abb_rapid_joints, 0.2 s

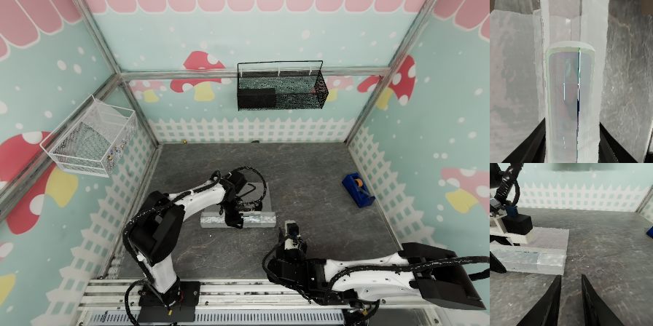R joints 81 75 24 -8 68 56, 185 -105 101, 94 6 -33, 7 -100 2, 28. L joints -36 106 70 -49 18 52, 252 65 39, -12 -29 -95, -99 -2 13, 54. Camera -58 45 796, 63 0 -77, -1 -100 0
T_ROB_R: MoveAbsJ [81.4,74.5,24.1,-7.9,67.5,55.6], vmax, fine, tool0;
T_ROB_R: g_MoveTo 27.5;
T_ROB_L: MoveAbsJ [-35.9,106.2,69.7,-48.9,17.7,52.3], vmax, fine, tool0;
T_ROB_L: g_MoveTo 54.2;

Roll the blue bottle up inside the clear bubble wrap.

T_ROB_R: g_MoveTo 28.3;
T_ROB_L: MoveAbsJ [-30.9,121.5,92.1,-71.6,33.0,57.7], vmax, fine, tool0;
T_ROB_L: g_MoveTo 42.3;
